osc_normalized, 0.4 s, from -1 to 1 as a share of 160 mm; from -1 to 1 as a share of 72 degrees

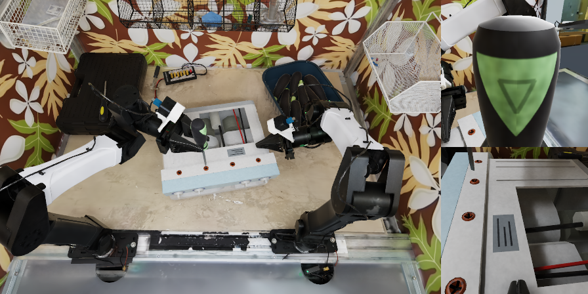R 245 -171 180, -2 93 -37, 100 3 2, 0. L 181 -5 311, -43 -90 0, -90 43 2, 29. Camera -113 -36 834, 48 -2 -88, -2 -100 1

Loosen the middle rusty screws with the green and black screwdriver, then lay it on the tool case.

[0.000, 0.000, 0.000, 0.000, 0.000, 0.000, 1.00, -0.015, 0.012, -0.057, -0.002, -0.003, -0.039, 1.00]
